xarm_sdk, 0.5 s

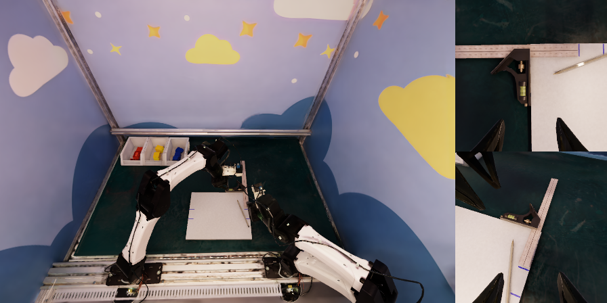R 232 -180 121, 76 22 -61, 28 -96 0, 55. L 348 -60 102, -3 -43 -90, -100 4 2, 55. Camera -156 -26 891, 67 -5 -74, -4 -100 3
right.set_servo_cartesian([231.6, -179.8, 120.8, 179.8, -52.4, 16.5])
right.set_gripper_position(480)
left.set_servo_cartesian([347.9, -60.2, 102.3, 179.0, -25.7, -91.6])
left.set_gripper_position(479)

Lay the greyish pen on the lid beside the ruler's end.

right.set_servo_cartesian([230.5, -180.2, 124.6, 179.7, -52.1, 18.1])
right.set_gripper_position(492)
left.set_servo_cartesian([348.3, -53.9, 132.7, 180.8, -28.2, -92.3])
left.set_gripper_position(491)
